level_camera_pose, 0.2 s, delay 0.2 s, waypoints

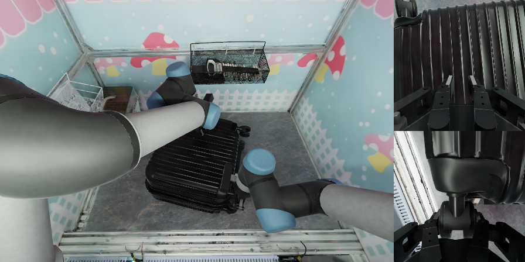R 151 707 241, -3 100 1, 26 0 97, 42. L 16 623 509, 29 95 -12, -34 -1 -94, 24. Camera 880, 0 78 63, 100 1 0
R538677310497600501526500597042 L504656377529595488466499406024

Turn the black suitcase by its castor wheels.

R565677323496600500485499599002 L492649389537590477451498413024
